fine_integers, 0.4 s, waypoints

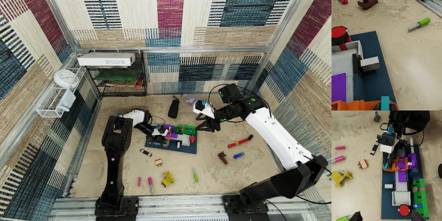R 281 -82 285, 11 72 -68, 98 -17 -2, 52. L 311 74 65, -37 -78 -50, -90 43 0, 8. Camera -109 69 863, 63 0 -78, -2 -100 -1
28137,-8207,28524,-19037,-15865,-8104,5206,31055,7426,6502,11607,-18350,6721,786

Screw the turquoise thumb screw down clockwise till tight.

28123,-8211,28533,-19048,-15846,-8109,5256,31163,7397,6728,11618,-18343,6699,2214
